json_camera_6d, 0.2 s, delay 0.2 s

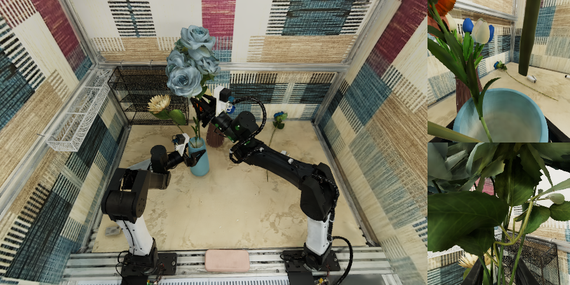R -57 -149 667, -74 -68 -1, 55 -60 57, 33. L -70 15 878, 81 -46 36, 58 62 -52, 77. Camera 884, 0 -62 -78
{"right": {"position": [-0.057, -0.149, 0.667], "rotation": [0.392, -0.419, -0.819, 0.553, -0.605, 0.573], "gripper": 0.033}, "left": {"position": [-0.070, 0.015, 0.878], "rotation": [-0.013, -0.632, -0.775, 0.584, 0.624, -0.519], "gripper": 0.077}}

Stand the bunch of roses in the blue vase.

{"right": {"position": [-0.059, -0.154, 0.655], "rotation": [0.409, -0.396, -0.822, 0.544, -0.617, 0.568], "gripper": 0.000}, "left": {"position": [-0.070, 0.015, 0.878], "rotation": [-0.012, -0.631, -0.776, 0.583, 0.626, -0.518], "gripper": 0.035}}
